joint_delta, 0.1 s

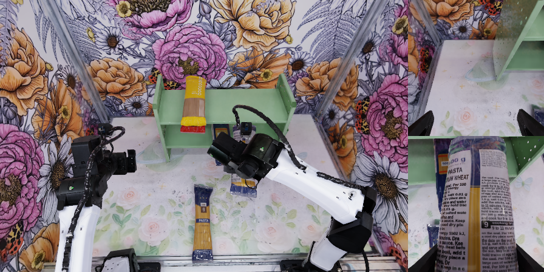R joints 57 97 107 -84 37 59, 270 -75 287, 62 -15 -77, -14 -99 7, 75. L joints 8 54 65 -46 6 4, 288 325 306, 82 1 -57, 0 -100 -1, 94. Camera -138 57 894, 64 -1 -77, -2 -100 0

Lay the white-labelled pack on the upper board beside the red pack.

R499470509533506467459
